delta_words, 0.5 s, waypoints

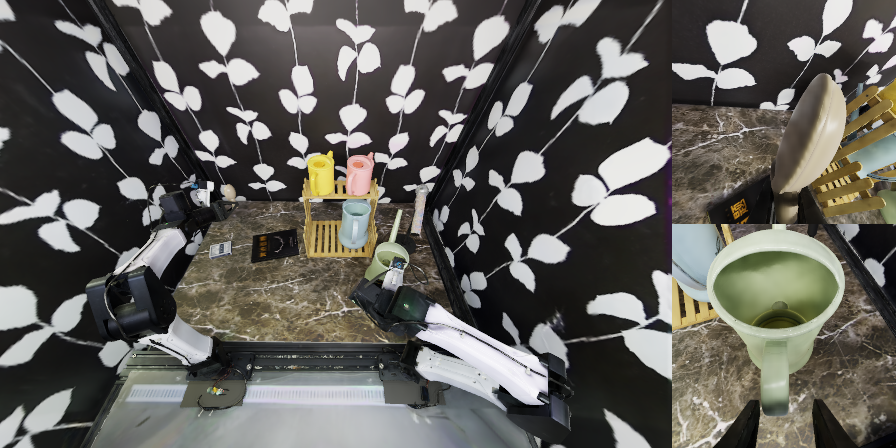R 169 603 246, 24 70 67, 94 -1 -33, 40. L -386 545 542, 55 30 78, 79 -50 -35, 15. Camera 799, 1 77 64, 100 -1 0

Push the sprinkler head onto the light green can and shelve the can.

R left 1 down 24 away 19 tipnear 1 ccw 1 tipleft 1 open 1 L close 15
